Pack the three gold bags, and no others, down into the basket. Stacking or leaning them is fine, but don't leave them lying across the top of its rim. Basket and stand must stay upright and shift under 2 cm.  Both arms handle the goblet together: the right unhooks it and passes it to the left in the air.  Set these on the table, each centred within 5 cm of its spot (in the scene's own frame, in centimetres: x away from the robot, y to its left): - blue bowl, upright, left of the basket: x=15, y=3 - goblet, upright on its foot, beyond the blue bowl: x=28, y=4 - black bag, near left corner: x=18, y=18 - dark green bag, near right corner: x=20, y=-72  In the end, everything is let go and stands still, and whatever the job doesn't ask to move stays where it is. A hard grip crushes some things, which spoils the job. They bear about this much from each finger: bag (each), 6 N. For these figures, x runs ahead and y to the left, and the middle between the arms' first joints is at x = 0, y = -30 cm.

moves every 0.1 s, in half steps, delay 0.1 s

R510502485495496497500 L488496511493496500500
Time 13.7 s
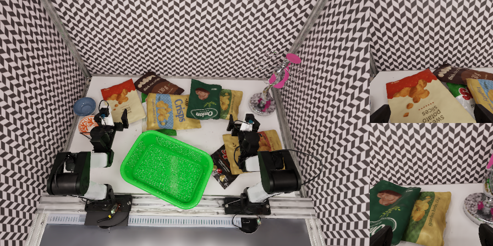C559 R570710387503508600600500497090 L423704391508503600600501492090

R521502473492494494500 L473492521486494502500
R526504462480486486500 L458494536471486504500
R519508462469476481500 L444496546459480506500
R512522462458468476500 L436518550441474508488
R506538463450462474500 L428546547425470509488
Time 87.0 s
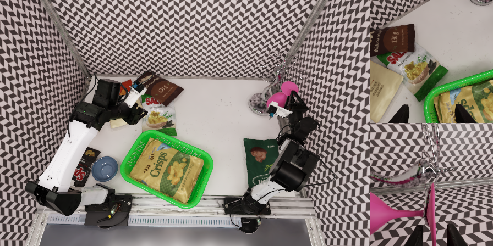C559 R619678397502483599499401483016 L461671369546572552575499434049

R498496499501498498492
R498492499
R498492499
R498490499
R500482497498500499496
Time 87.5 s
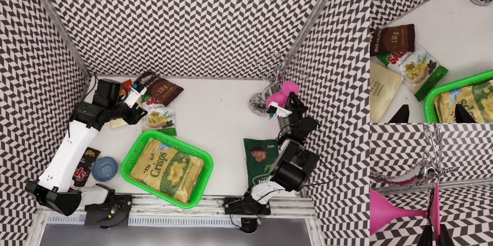C559 R619679397502484599500401484005 L461671369546572552575499434049

R501474498493500500496
R503466500486500500496
R501462498480500501496
R501464498476500500496
R501472498472500502496
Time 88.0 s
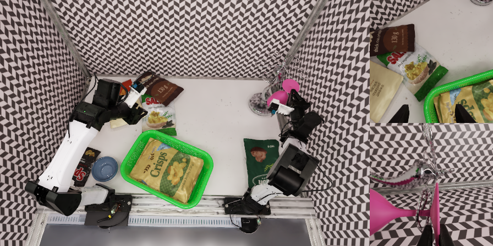C559 R619675398501490600500400490005 L461671369546572552575499434049

R501490498476500503496
R501502496483502503496
R500508493489502502496
R500500493
R499488492
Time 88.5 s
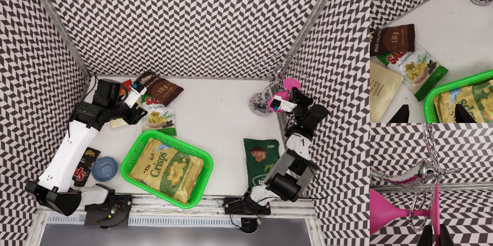C559 R619674399501502600502400502005 L461671369546572552575499434049

R499482492
R500480493
R501480496
R502488497
R503494500
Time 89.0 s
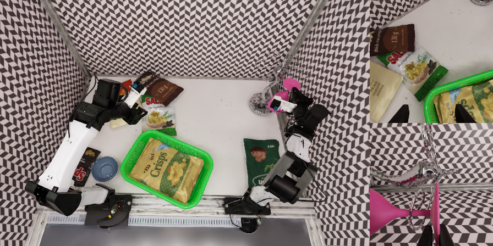C559 R619673398501502600501400502005 L461671368546572552575499434049

hold
hold
R507498500
R510498500
R513498502
R514504505
